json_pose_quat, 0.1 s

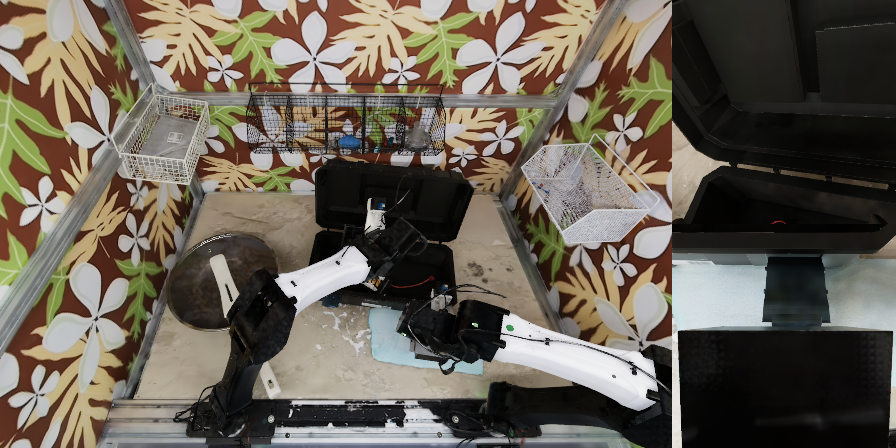R 139 -152 160, 36 -6 -93, -15 -99 1, 68. L 412 -5 208, 86 19 -47, 9 -97 -23, 86. Camera -116 69 887, 63 0 -78, 0 -100 0
{"right": {"position": [0.139, -0.152, 0.160], "rotation": [0.016, 0.980, -0.072, 0.187], "gripper": 0.068}, "left": {"position": [0.412, -0.005, 0.208], "rotation": [0.124, -0.856, 0.019, -0.501], "gripper": 0.086}}

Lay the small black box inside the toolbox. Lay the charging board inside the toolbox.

{"right": {"position": [0.186, -0.155, 0.170], "rotation": [0.017, 0.980, -0.072, 0.187], "gripper": 0.027}, "left": {"position": [0.428, -0.011, 0.233], "rotation": [0.178, -0.816, 0.142, -0.530]}}
